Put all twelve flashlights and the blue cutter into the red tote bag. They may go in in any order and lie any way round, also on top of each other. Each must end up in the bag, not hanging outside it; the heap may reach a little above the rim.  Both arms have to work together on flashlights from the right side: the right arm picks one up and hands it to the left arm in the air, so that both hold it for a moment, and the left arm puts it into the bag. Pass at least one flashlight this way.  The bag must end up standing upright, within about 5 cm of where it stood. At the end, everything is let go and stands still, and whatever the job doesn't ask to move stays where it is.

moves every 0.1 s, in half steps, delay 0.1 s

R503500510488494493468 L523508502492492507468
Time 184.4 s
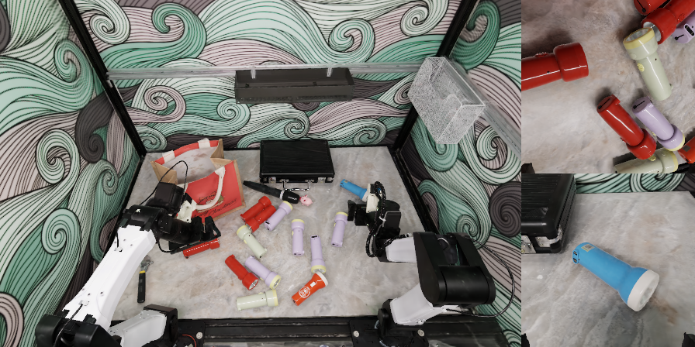C549 R583701389501540592600501498094 L454682345538589525590458510093

R507498518475488484468 L548516505485482511467
R508492530465480480483 L568522512479474515482
R509486531463476476500 L565518526480464517500
R506496522458472476500 L563516536483456520500
R503510512452468477500 L560518539485452521500
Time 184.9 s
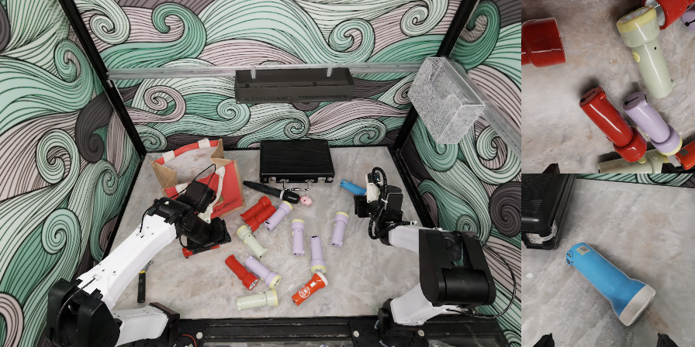C549 R585698396499553585599490507062 L467688345528595514593470522061

R503520510449466478500 L560522539483452523500
R502526507447466478500 L558522540483452523500
R502526504447464481500 L553524539482452524500
R502520504447462484500 L548526535481454526500
R502516501452462487500 L539528531480458527500
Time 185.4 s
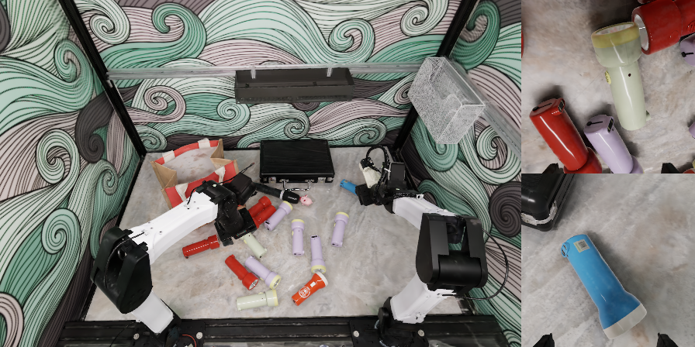C549 R587698403494574567594481529062 L483693354513599508588485546061

R501516496457464491500 L530528527481462526500
R497516488463468493500 L519524519482466524500
R493516482471476496500 L502514504487476521500
R494510491470474498500 L490506493490484517500
R499506502465470497500 L482502487492492514500
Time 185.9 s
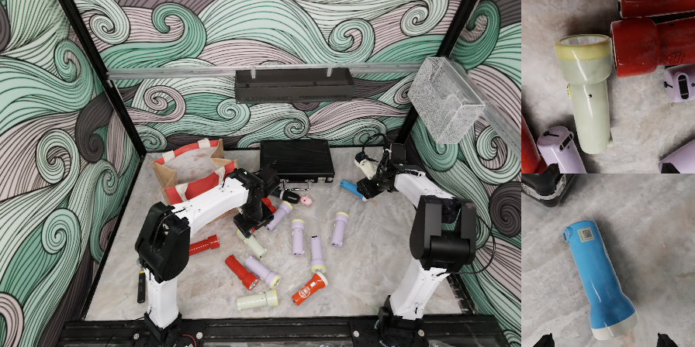C549 R588699404490586550586483547062 L490697360504600502580496560061

R499500504471474499500 L484502488495494511500
R501506496470474500500 L484504491495496511500
R496510482469474502500 L486504492496498509500
R497506490470472503500 L489504492494498508500
R495506489475478504500 L494502495
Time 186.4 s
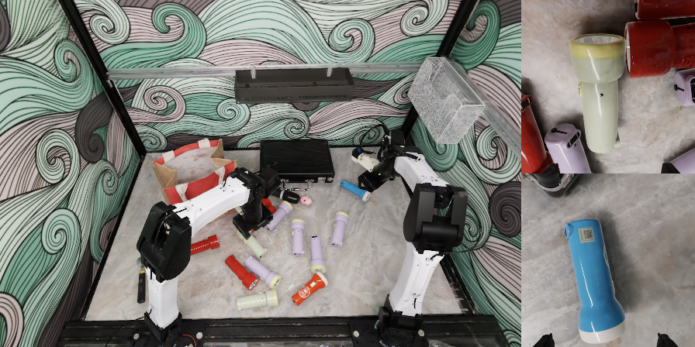C549 R590698410486592536578487561062 L488697359500600500578500562061

R496506485473478503500 L497500498
R495506486472476504500
R495504489474476505500
R493508482478484506500
R491508471481490506500
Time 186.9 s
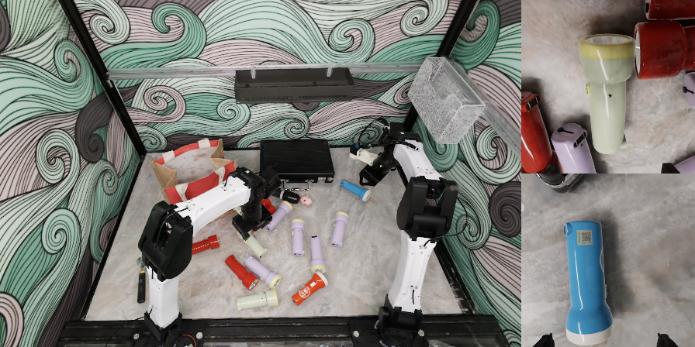C549 R591698413484595526570493571062 L488697359499600499578502562061

R491506471485494507500
R491502481491496506500
R492500487494496505500
R493500490495496506500
R493500492495498506500
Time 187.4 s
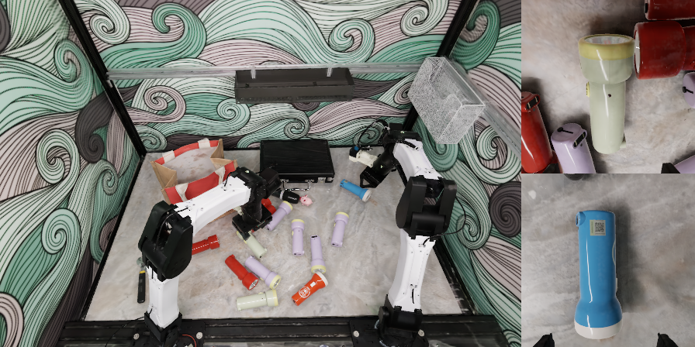C549 R590698410483596521568496573062 L488697359499600499578502562061

R496500495
R500502497
R500504497
hold
hold
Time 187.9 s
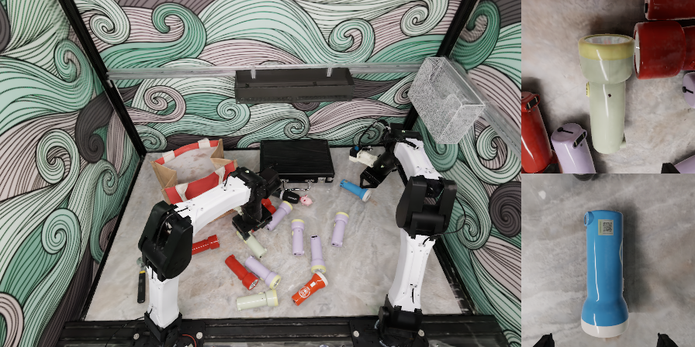C549 R590698409480596520568499573062 L488697359499600499578502562061

hold
L491528508
L484554515501502498500
L477574518
L479562515
L488552516
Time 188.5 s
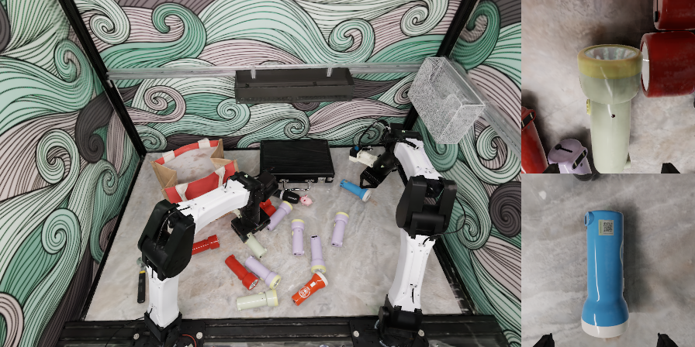C549 R590698409480596520568499573062 L485705360498600498578503563061

L496546512504504498500
L495548506
L492546504
L491540506
L492528504
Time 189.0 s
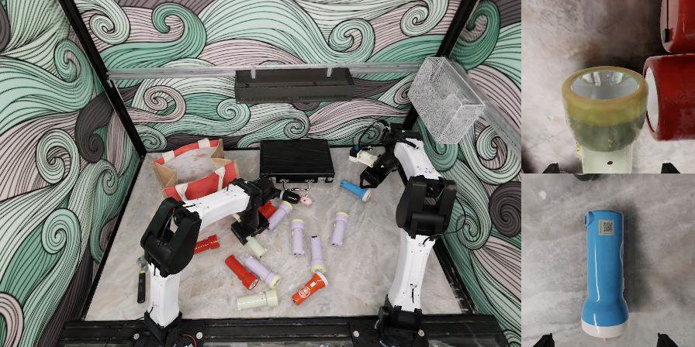C549 R590698409480596520568499573062 L486712361499600499579501562061

L490526503
L490526500
L490530497
L488532496
L488530496
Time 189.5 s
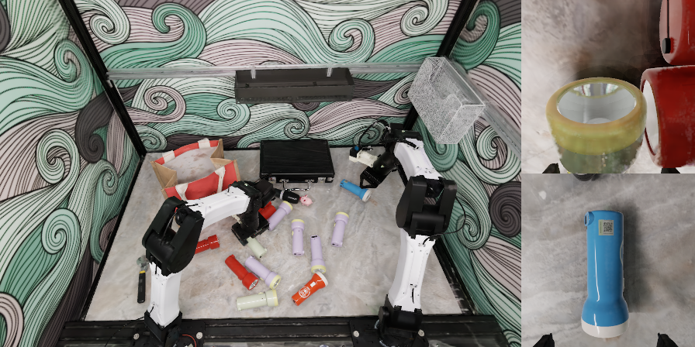C549 R590698409480596520568499573062 L486715362500600500579500561061

L490524497
L490518497
L490514497
L488512496
L488512496
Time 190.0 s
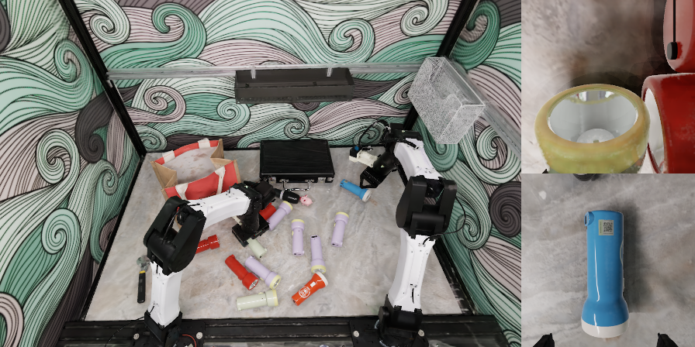C549 R590698409480596520568499573062 L486716362500600501579499561061

L486512495
L489510495
L492506497
hold
hold
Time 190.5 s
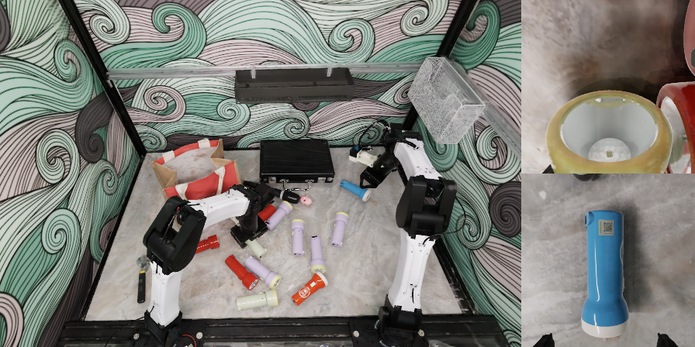C549 R590698409480596520568499573062 L484718362499600500579501561061

hold
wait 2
L500500500500500500460
L500500500500500500460
L500500500500500500476
L500500500500500500484
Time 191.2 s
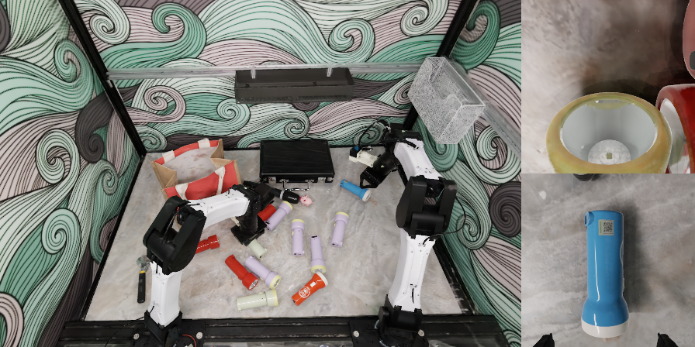C549 R590698409480596520568499573062 L484718362499600500579501561034

L500500500500500500484
L500500500500500500484
L500464500
L500428500
L521398475508502506490
L543378452522502511490
L530356455529504514490
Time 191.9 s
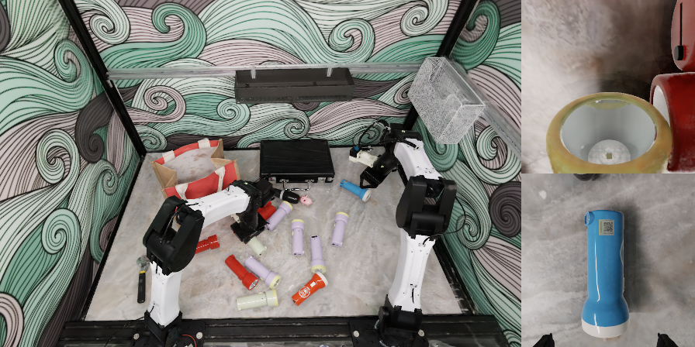C549 R590698409480596519568499573062 L486710360495600502580503560034

L512338474534502515490
L470334520533498512490
L436338550533496512490
L418350554529502511490
L411356557526508512490
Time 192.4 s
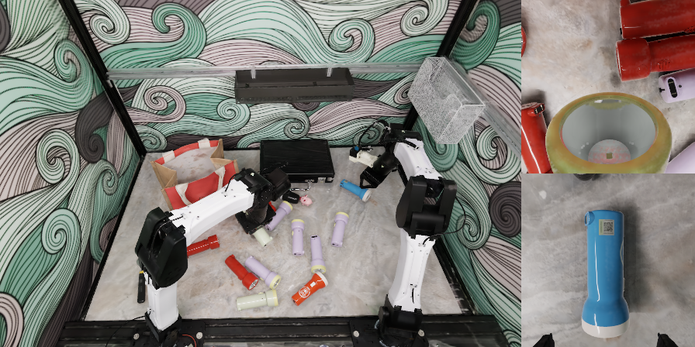C549 R590698409480596519568499573062 L486685363489597520582497558034

L410360555525512511490
L410362555526514509490
L409364550525516506490
L409364547525518506490
L411366544526518505490
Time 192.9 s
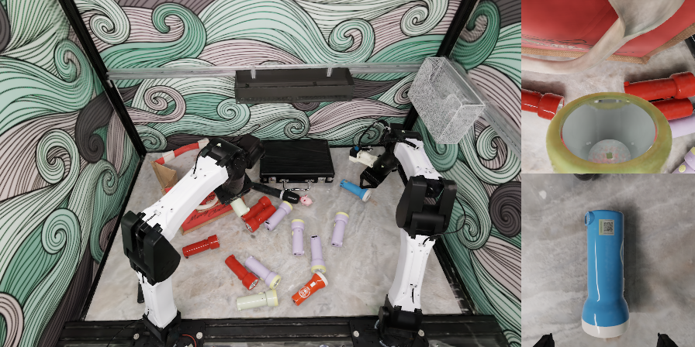C549 R590698409480596519568499573062 L469664376486594532584494554034

L415368542525518503490
L443406520518514503490
L472442504510512503490
L495482494502510504490
L505488494503508502490
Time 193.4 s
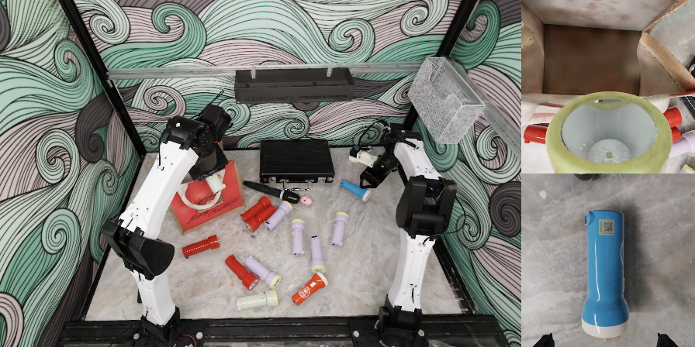C549 R590698409480596519568499573062 L457649382486590541586491550034

L507486498506506499490
L508486499506504499490
L506486499506502499490
L503486500507502498490
L500486500507500498490
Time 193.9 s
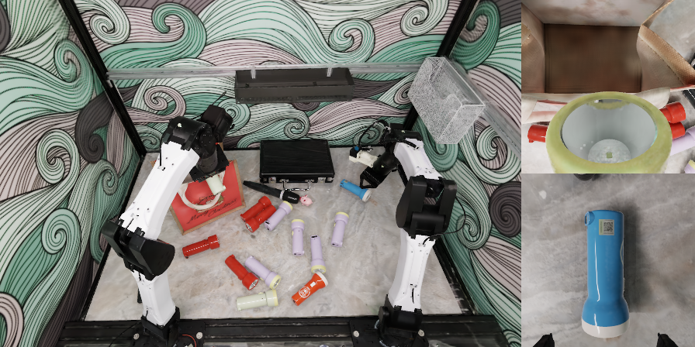C549 R590698409480596519568499573062 L458649381486590541588492547034

L499486502
L500486500
L498488499
L500492500
L500496500
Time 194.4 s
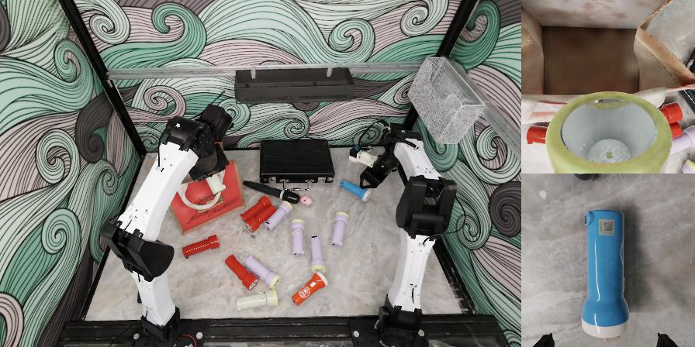C549 R590698409480596519568499573062 L458648381487589543588490547034

hold
hold
L500504500
hold
hold
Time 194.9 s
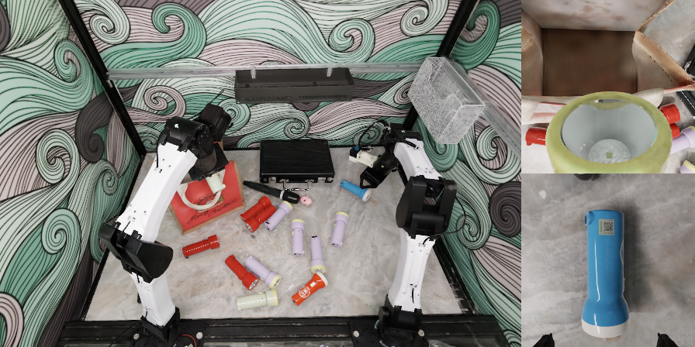C549 R590698409480596519568499573062 L458647381487589544588489547034

R498524503 L484498525499506504490
R495550506 L468492551501510508490
R493568512 L458488571502516511490
R495566521 L450504582498518516490
R493560530507502498500 L452520579494524518490
R490552530508502499500 L456526574491528518490
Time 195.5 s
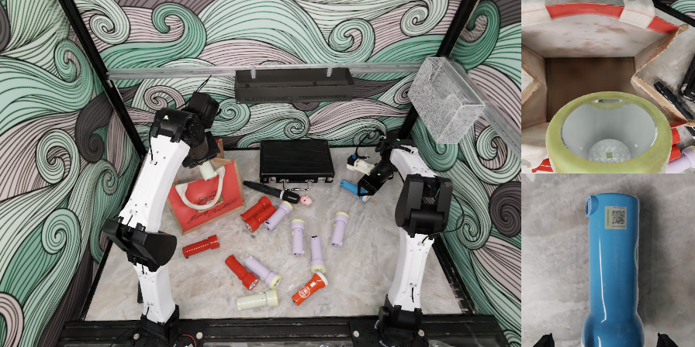C549 R590711408480597515568503573062 L450644393485586549590492542034

R488540531508502499500 L460538572493530520490
R488532526508502499500 L464550570496532519490
R489524525507502500500 L469560566494534518490
R491514518506502499500 L478570561498534516490
R494506515 L484566555503532512490
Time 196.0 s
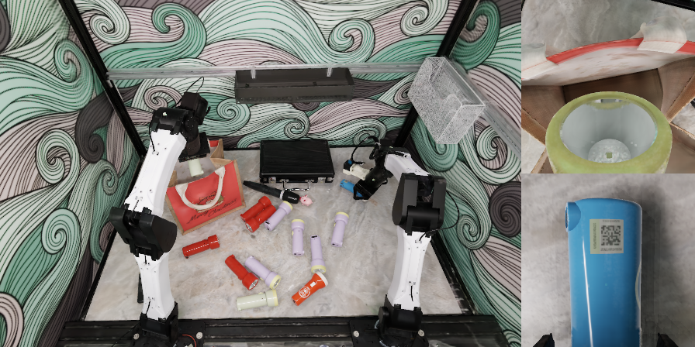C549 R589718411481597517569501573062 L441654403480586546596507528034

R492502511 L490572547505532511490
R493500510 L500560537507530508490
R492500507 L505552531509530504490
R494500505 L508548523508528503490
R498500503 L509554514502530501490
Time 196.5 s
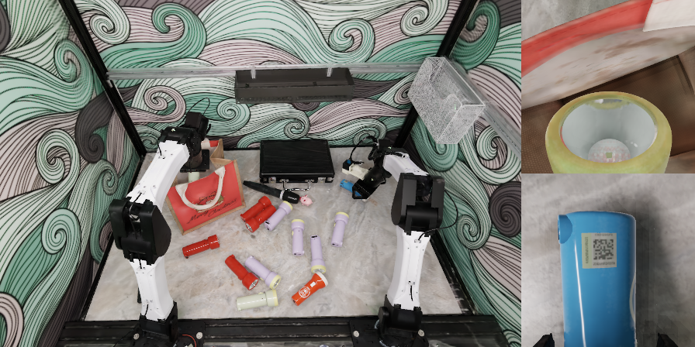C549 R588718412481596519569499572062 L439674406479588543598518511034

L510560507494530501490
L508562499490530500490
L502564494481534499490
L496568492473538500490
L488576493466540500490
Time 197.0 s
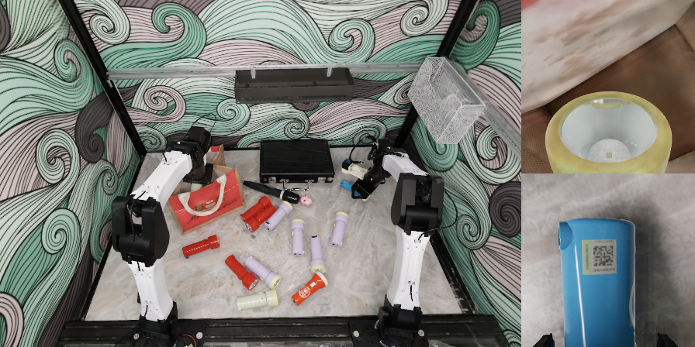C549 R588718412481596519569499572062 L439685404484591539598520492034

L486594492454542501490
L488608486452540502490
L489600485456536502490
L489586482464532501490
L494556488476522499490
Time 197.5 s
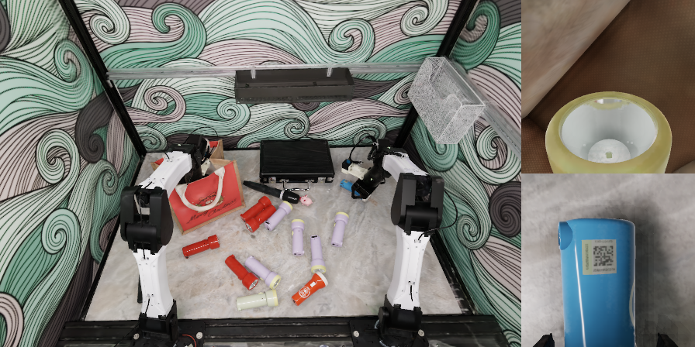C549 R588718412481596519569499572062 L435702402485597520592521468034

L495550489481516499490
L497548488483512500490
L497554488483510500490
L495560486482508501490
L493560485483506503490
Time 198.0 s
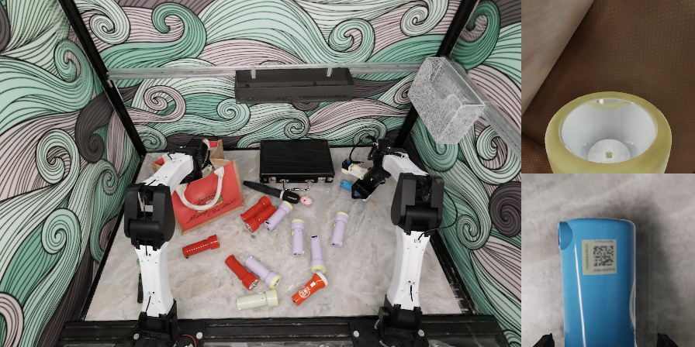C549 R588718412481596519569499572062 L435707402485598515589520460034

L493554485486506502490
L495548486486506502490
L495546489487504501490
L495546489487504501490
L497546488487504501490
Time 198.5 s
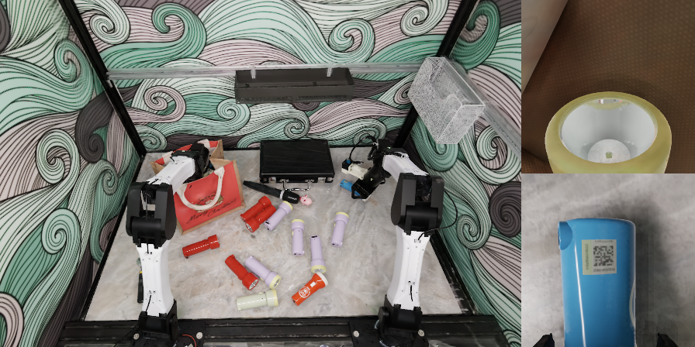C549 R588718412481596519569499572062 L434711401483598513588521457034

L497540488487504501490
L498536489488502499490
L500532490488502499490
L500532490488500499490
L498532489488500499490
L498530489488500499490
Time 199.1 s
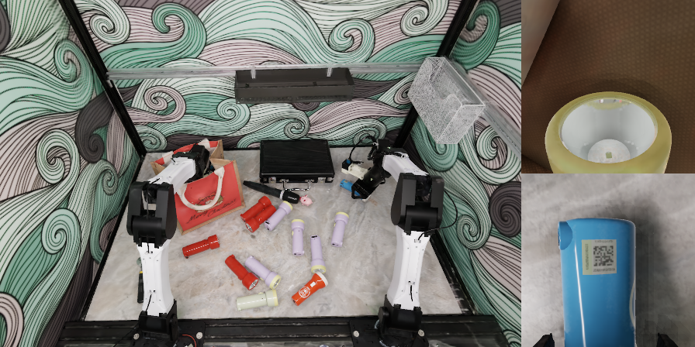C549 R588718412481596519569499572062 L434713401482598512587522456034

L500524490490500497490
L500512493494500498490
L501500496
L501496498
L501496498
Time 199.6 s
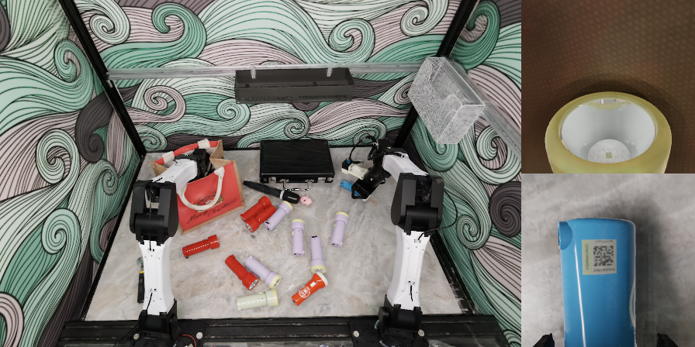C549 R588718412481596519569499572062 L433717399481598508587520455034

L502496501
L500496503
L500496503
L500496503
L500496503
L500496503
L500496503
R500500500500500500460 L500496503501500498518
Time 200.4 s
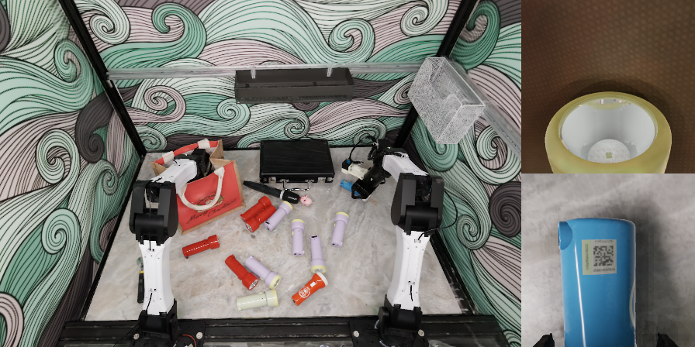C549 R588718412481596519569499572052 L433716399482598507587520455035

R500500500500500500460 L502496501501500498518
R499500502500500500475 L500498500500500500515
R500500500500500500477 L500498500
R500500500500500500477
R500500500500500500477
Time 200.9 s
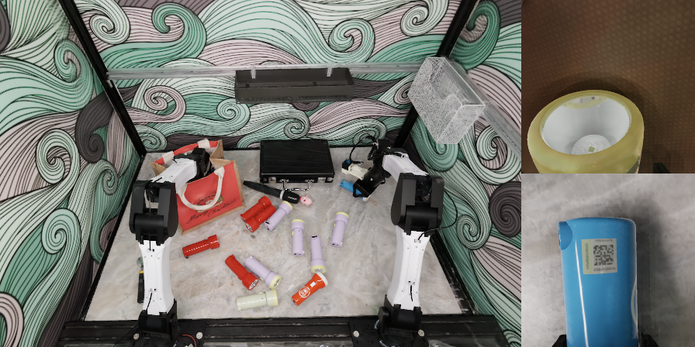C549 R588718412481596519569499572042 L433716400482598508587520455051

R500464500 L508456506508494493500
R500428500 L515412516516486485500
R487388488500500507490 L523382522530476482500
R472362474501500516490 L526364522540468482500
R451372459497500525490 L525384511539466487500
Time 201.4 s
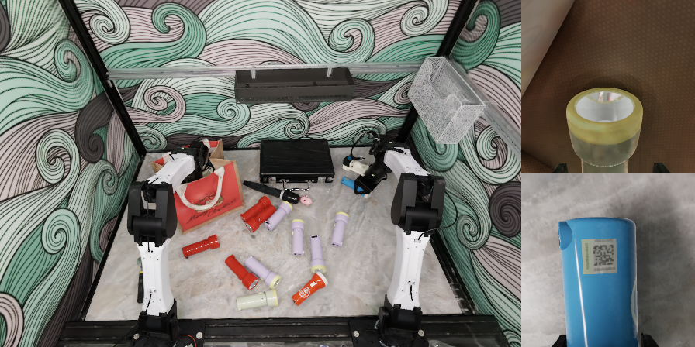C549 R587711411480597516569502572042 L435704403487598517591518463051

R434374452498502530490 L522412507534468490500
R423378456498502533490 L521442505529470491500
R409388458500502534490 L520452507528470493500
R401398460500502537490 L513446512531468495500
R406408463500504534490 L510440517534470498500
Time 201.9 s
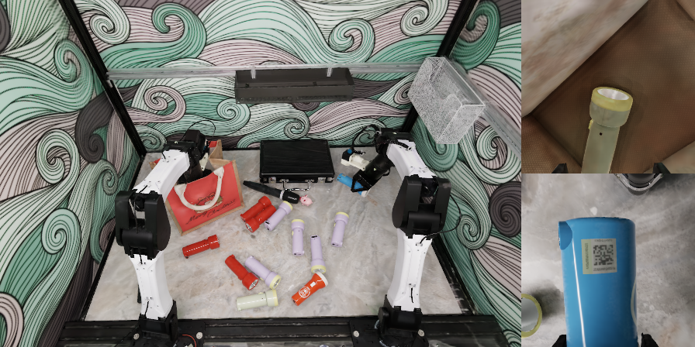C549 R577698403466594509568518571042 L439691403489594531597517482051

R405416460497504538490 L505424524535470496500
R406424456494504538490 L502414528535468496500
R407430454494504538490 L498410530534468495500
R406428456494504538490 L497396525530470492500
R406426459497504538490 L495390511526474492500
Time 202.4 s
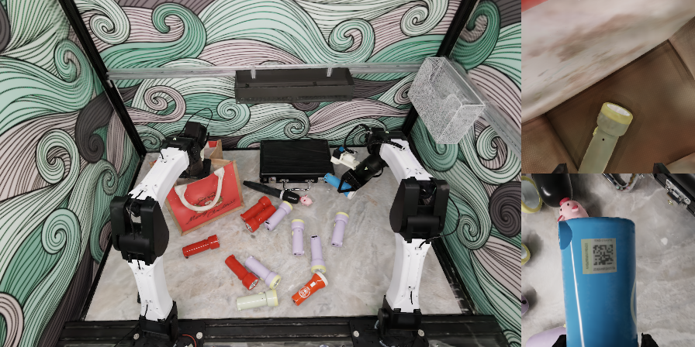C549 R562693396451587503565535568042 L439678408485589544599516501051

R405424460498504540490 L493386500523474489500
R427432471501504533490 L493416492516480492500
R426432476501504533490 L495420476511484488500
R425432474502504534490 L496422462509486484500
R413432466500504537490 L500408456511488478500
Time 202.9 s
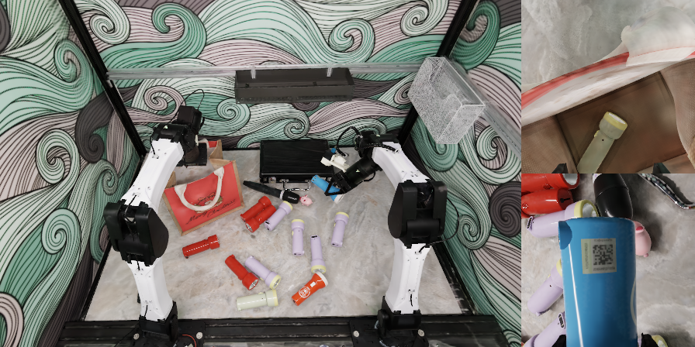C549 R550689390438579498560549563042 L439663407486586549599509512051

R427432474504502532490 L502420464511490481500
R425428477502502534490 L504424454512492477500
R423428476503504537490 L507436443508494472500
R413430466499504539490 L511436431508496466500
R404424459496502542490 L515442422508496462500
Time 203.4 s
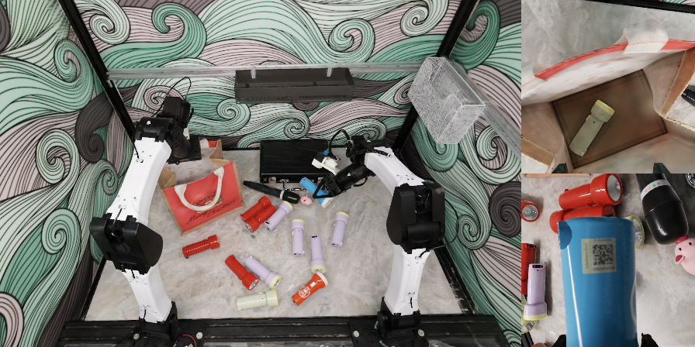C549 R537686383428569494554561558042 L439649398497584554599494515051

R398418463499502546490 L521452417507500460500
R408420467500502544490 L527464423504502461500
R409418465499502546490 L532472429504504461500
R408416467499502546490 L536480430502504460500
R412416468499502546490 L537486433504504461500
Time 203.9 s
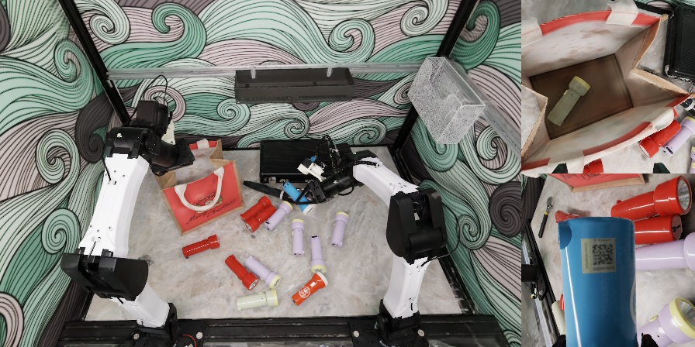C549 R521682375417555490543575550042 L442641382515582556595473515051

R410412467499500546490 L541486434505506459500
R409408468497500548490 L546486437509506457500
R415408470500500547490 L548486448510506460500
R415406467500498547490 L556492454512508459514
R415402467502498548490 L562496459514508458514
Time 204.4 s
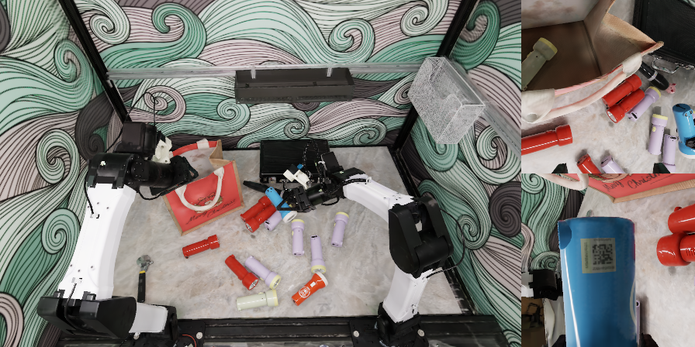C549 R506679367408538488531586540042 L448641367534576555587452512057

R418400470503496547490 L564502463512508459508
R422396470506496546490 L576502471514510458500
R427394471507496548490 L583504479516510457500
R434394472510496544490 L583510484515510459500
R455400480513496537490 L580508496514506463500
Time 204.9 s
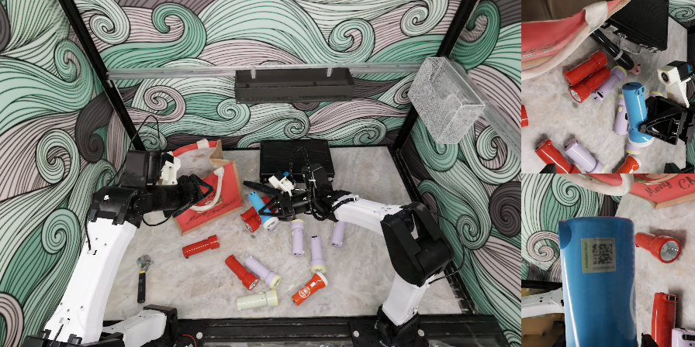C549 R491674360403519485514594531042 L462648356554565553574433507065

R476410492517496527490 L572500510516504467500
R493428500517498520490 L564498517517502473500
R497442498517498517490 L553496519515500476500
R498448496517498515490 L541492518515498479500
R499450494518498513490 L529486518515496483500
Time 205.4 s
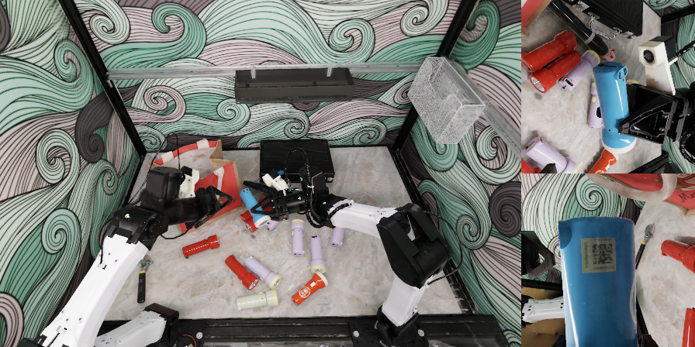C549 R488669360402514486508594532042 L471652355563558552566425504065

R499458494516498512490 L523486517514496488500
R502462494513498509490 L521488515513498489500
R502472494510498507490 L522492514513498489500
R502486497505498504490 L521496513512498491500
L521496513512498491500
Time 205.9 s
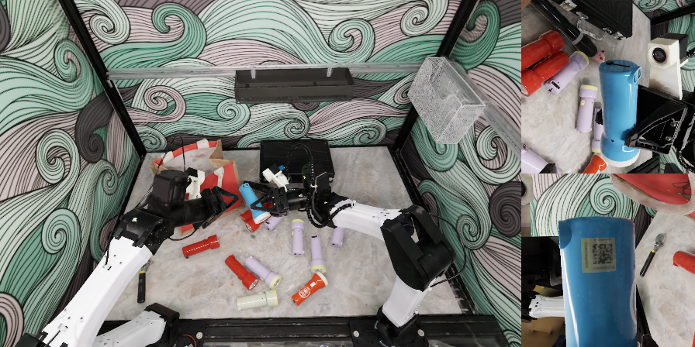C549 R489663360401509486503592539042 L475653356565554553563422503065

R500506500 L521494513512498491500
R499506502 L515490513512498491500
R499508502 L510488510512498494500
R499506502 L507486510512498494500
R499506502 L506488509511498495500
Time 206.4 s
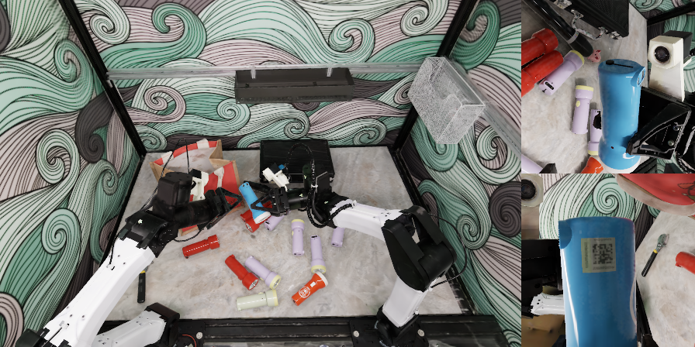C549 R489663359402509485502592539042 L477654356566552554561421502065

R499506502 L506490509509498494500
R500506503 L504490508509498494500
R500506503 L505490506508498496500
R499506502 L504490505507498498500
R499506502 L502492504
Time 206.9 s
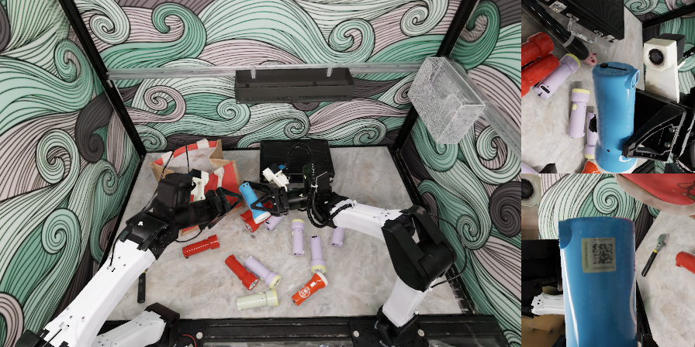C549 R489663359402509485503592539042 L478653357567549555560420499065

R499506502 L500498503
R500504503
hold
R499504502
hold
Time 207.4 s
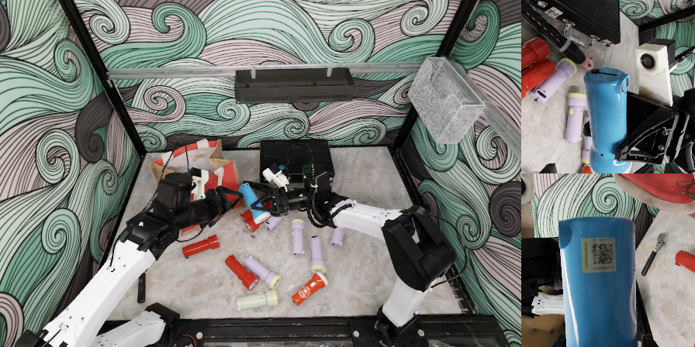C549 R489664359402509485503592538042 L478652357567548556559419499065

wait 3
L511510525
L519518549498498499500
L523522559
L527518557500496497500
L527506547504498495500
